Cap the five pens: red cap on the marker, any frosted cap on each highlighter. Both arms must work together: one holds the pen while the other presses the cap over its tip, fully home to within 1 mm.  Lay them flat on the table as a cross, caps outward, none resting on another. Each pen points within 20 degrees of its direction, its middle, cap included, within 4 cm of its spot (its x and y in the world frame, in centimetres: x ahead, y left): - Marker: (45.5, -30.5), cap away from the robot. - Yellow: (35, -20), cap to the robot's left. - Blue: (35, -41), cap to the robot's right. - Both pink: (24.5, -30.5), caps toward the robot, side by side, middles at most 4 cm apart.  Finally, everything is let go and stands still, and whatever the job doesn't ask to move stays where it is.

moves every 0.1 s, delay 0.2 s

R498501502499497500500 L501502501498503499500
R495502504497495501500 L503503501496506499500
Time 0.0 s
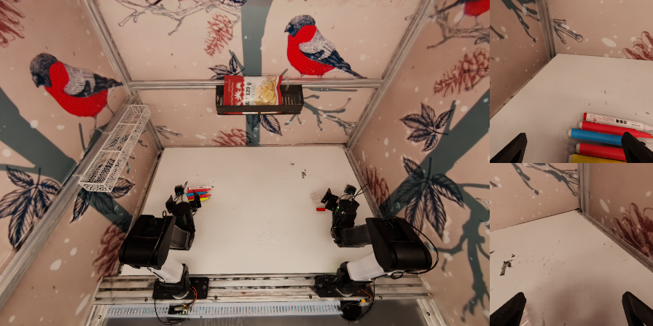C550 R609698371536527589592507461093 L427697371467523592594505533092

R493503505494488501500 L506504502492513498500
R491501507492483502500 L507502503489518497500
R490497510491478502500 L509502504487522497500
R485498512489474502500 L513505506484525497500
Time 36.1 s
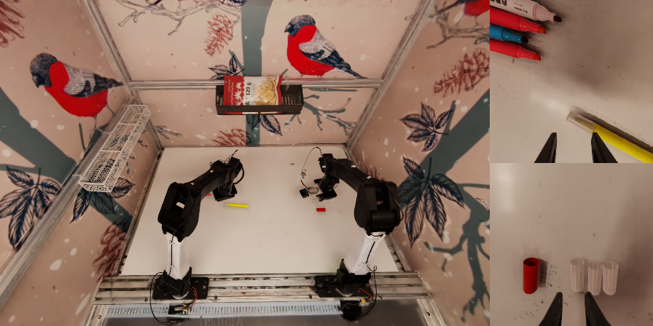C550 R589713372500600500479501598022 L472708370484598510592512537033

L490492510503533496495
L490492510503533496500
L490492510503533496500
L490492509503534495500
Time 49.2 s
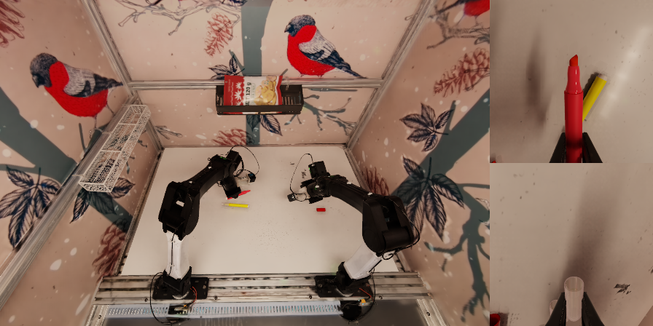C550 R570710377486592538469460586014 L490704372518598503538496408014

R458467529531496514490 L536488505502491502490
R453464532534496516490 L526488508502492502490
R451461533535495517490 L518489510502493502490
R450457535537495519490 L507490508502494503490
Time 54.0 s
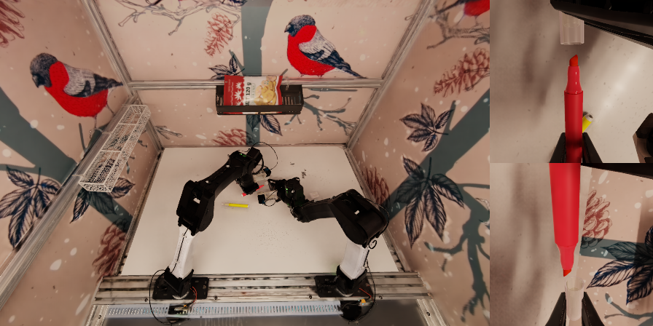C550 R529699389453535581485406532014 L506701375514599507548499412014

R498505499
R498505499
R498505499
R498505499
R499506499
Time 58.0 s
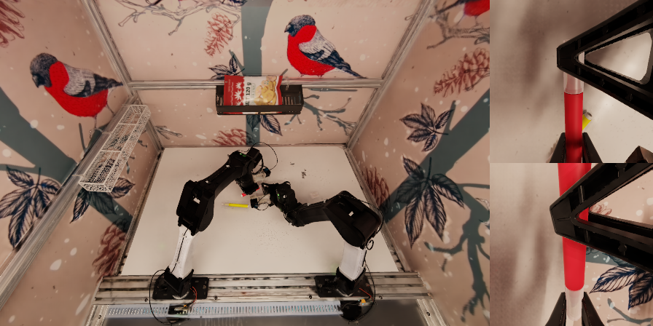C550 R521701385455536581485407534014 L505701374514599506549499413014

R484497491500492502490 L512499508504501495490
R484497491500492502490 L513499508504501495490
R484497491500492502490 L512499508504501495490
R484497491500492502490 L512499508504501495490
R484497491500492502490 L512499508504501495490
R484497491500492502490 L513499508504501495490
R489497493500494502490 L509499506503501496490
R494497496500496502490 L506499504502501497490
R498497499500498502490 L503499503502501499490
R503497501500500502490 L500499501501501500490
R502497501 L500499501501501500514
R502497500 L500499501501501500514
R502498501 L500499501501501500511
R512498507501504501490 L492501494497500503500
R519498512501507500490 L487502493496499505500
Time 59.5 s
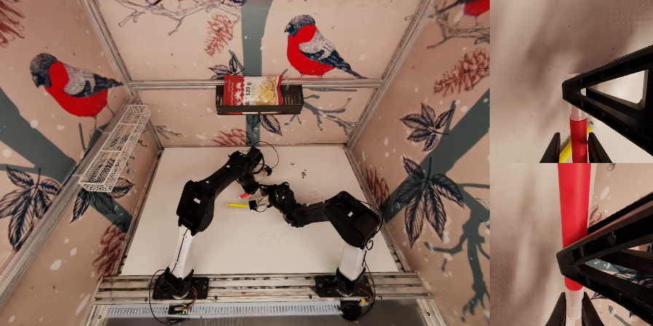C550 R517701382449537578485407534014 L508701376518598510548500412026

R520497513501508500490 L487502492496499505500
R518498512501507499490 L487493491496499505500
R517498510501507499490 L487483491497499504500
R513499499501506499490 L482474494498500503500
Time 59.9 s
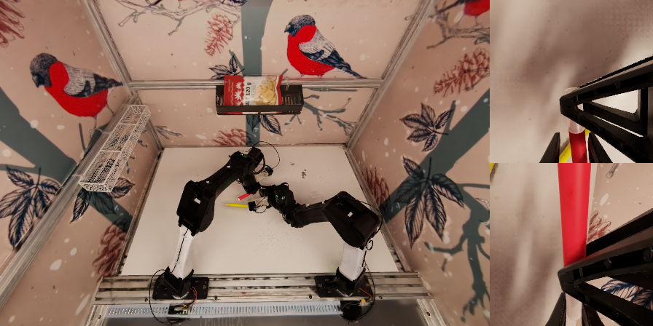C550 R517701382448537577485407534014 L509701376518598509547499412026

R507500486501504500490 L477468496
R504501480500503500490 L464478499
R501498480500503500490 L456492500499501502500
R498492484501503501490 L453505499498502502500
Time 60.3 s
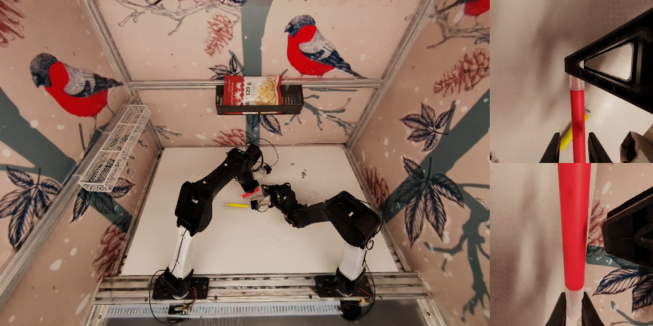C550 R521703382453538580486408535014 L505694375517598508547499412026

R499491486499507500490 L454515497497505502500
R501495486496510499490 L458517500498507501500
R502499484494512498490 L461515502499508500500
R504502485492515496490 L462513503500509499500
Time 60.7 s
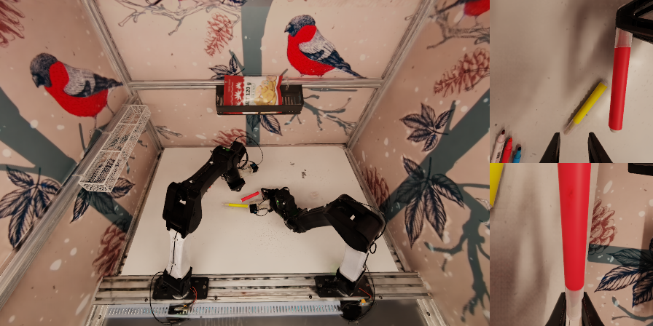C550 R520702378456538581487408536014 L489695376514599507547500412026

R506503486491517496490 L461513503500511498500
R506500488491518496490 L462513502500511498500
R507499488490518497490 L462513502500512498500
R508500487490519496490 L462514501500513498500
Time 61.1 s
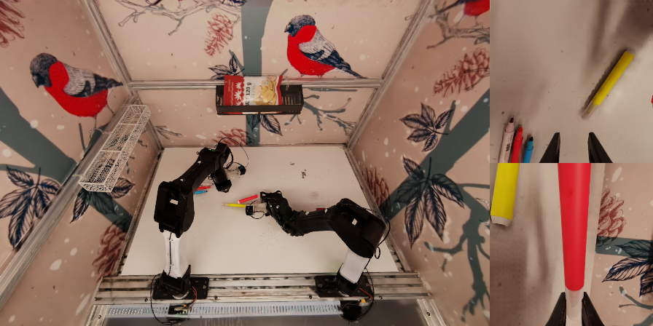C550 R519703373466545583490411544014 L475699378513599506541500409026

R509502486490518496490 L464514500499513498500
R510503484489518496490 L463514500499513498495
R511504483489519496490 L463515499499512498495
R512504483489519496490 L463518498497512498500
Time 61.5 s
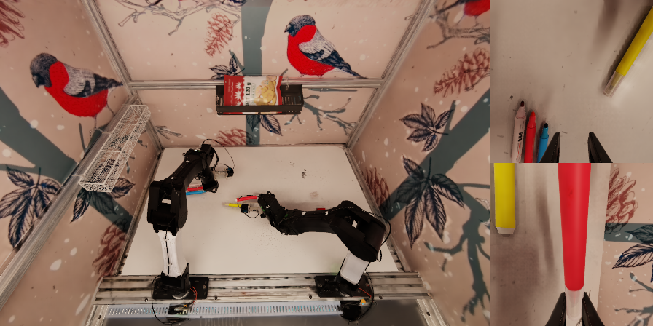C550 R518702371480552583498415553014 L461702380514599506533501406025

R511505481488519496490 L463521497496511498500
R513509479487520495490 L464524497496511498500
R514513480487518493490 L470526497495510497500
R516517477486519493490 L472528497494508497500
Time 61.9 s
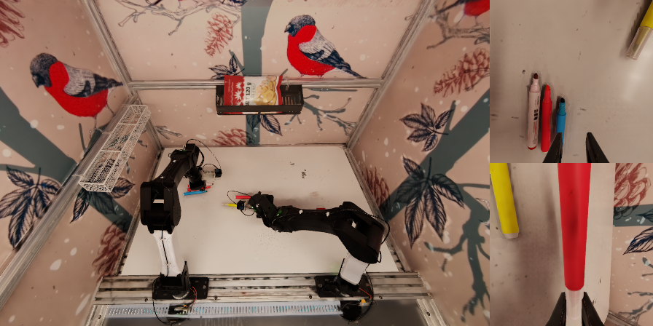C550 R518700368492559580510420559014 L447703382514599508524504403022

R518518474484521493490 L474528497494507497500
R518515471483523494490 L479524498495506497500
R517513470483524494490 L483519499496504497500
R519513468482525495490 L493514499497503497500
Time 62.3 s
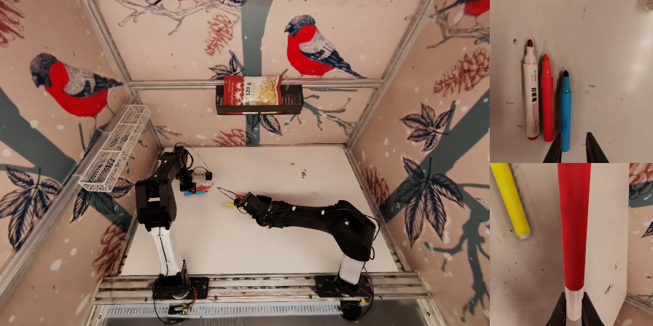C550 R517702364504568573523428566014 L436708382514599505518503402022

R520515466481525495490 L499513499497502496500
R521515464481524496490 L503512498496501496500
R521514463481524497490 L503512497496500496500
R519512462481523498490 L503513497495500496500
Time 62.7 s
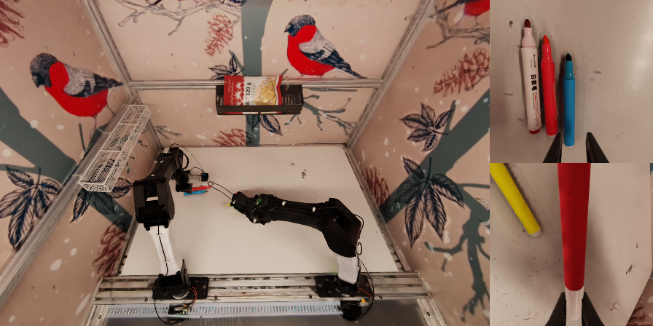C550 R517702359516578561543439566014 L433709383514599506515504401022

R518511462480523498490 L503513496495500496500
R517510462481523499490 L502511496495499497500
R517510462481523500490 L502506495496499498500
R517509463482523500490 L501501496
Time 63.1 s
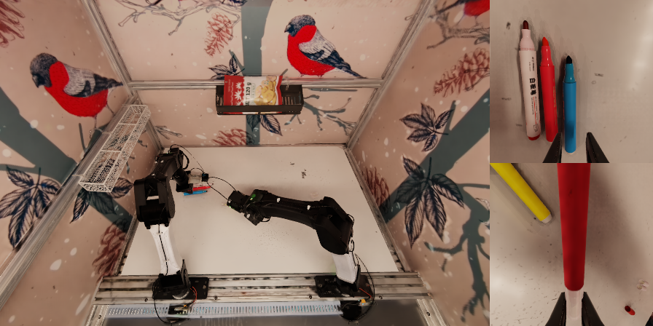C550 R517704353521587545563452562014 L433712383516599504515502401022

R517509464482523501490 L501499497
R516508465483523502490 L501500498
R515508465483523503490
R516507466484523504490
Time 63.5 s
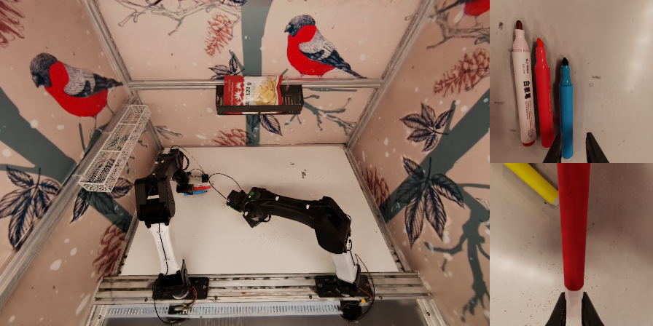C550 R516706346520593530579467551014 L434712382517599502515499401022

R517507466485524504490
R518507466486524505490
R514503468488524508490
R512502471490523510490
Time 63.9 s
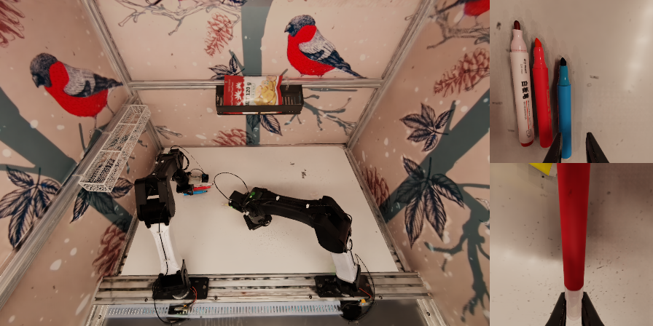C550 R517710340515598514592480534014 L434712382517598501515499401022

R510504474491523510490
R509508477492519508490
R508511480493515506490
R509507484494509502490
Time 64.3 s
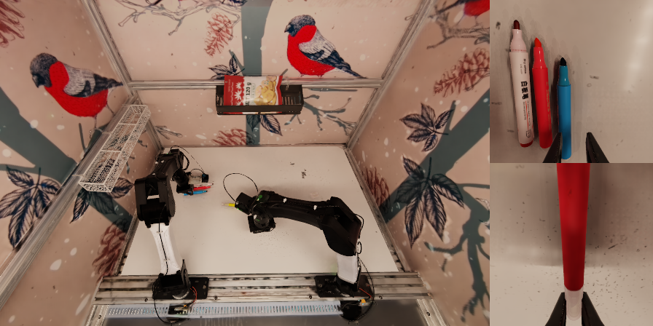C550 R517712334505600505599495513014 L434713382517598501515499401022

R510507487495505500490
R510506489496502498490
R513508488496501497490
R514507488496500496490
